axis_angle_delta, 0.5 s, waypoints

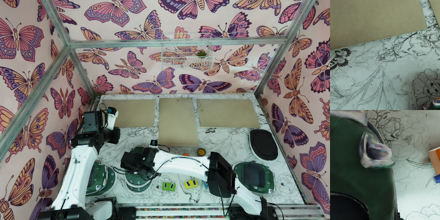R 197 134 82, 40 -2 -92, -14 -99 -4, 26. L 316 301 204, 64 -15 -76, -23 -97 -1, 25. Camera -116 61 883, 63 1 -77, -1 -100 -2

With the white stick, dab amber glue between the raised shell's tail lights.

right position: 2.0 -2.0 6.0; rotation: 0.67 -0.04 0.74 6.4; gripper: 0.0
left position: 0.0 0.0 0.1; rotation: -0.38 0.18 0.91 0.1; gripper: 2.4
